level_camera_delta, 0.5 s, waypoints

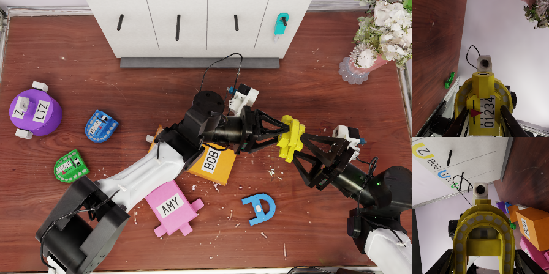R 207 692 152, -79 9 61, -12 95 -28, 66. L 162 695 181, 99 15 -3, 15 -96 26, 34. Camera 859, 1 97 24, 100 -1 0

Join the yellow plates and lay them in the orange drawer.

R501505507502503504497 L502499492498503500466
